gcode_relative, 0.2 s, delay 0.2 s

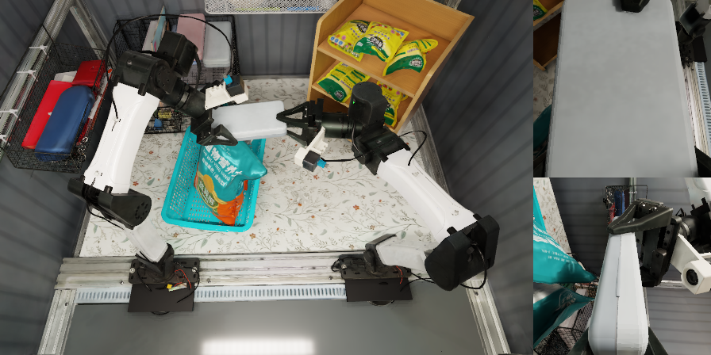R 255 -39 364, 17 98 -8, 3 7 100, 33. L 260 78 354, 2 -68 -73, -100 -4 2, 87. Camera -186 -5 936, 46 1 -89, -2 -100 -2

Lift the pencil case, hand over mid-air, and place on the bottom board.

T1 G91 G1 X0.0 Y0.0 Z0.0 A0.2 B0.0 C0.1 S19.7
T2 G91 G1 X0.4 Y0.6 Z-0.1 A0.0 B0.0 C0.0 S70.2
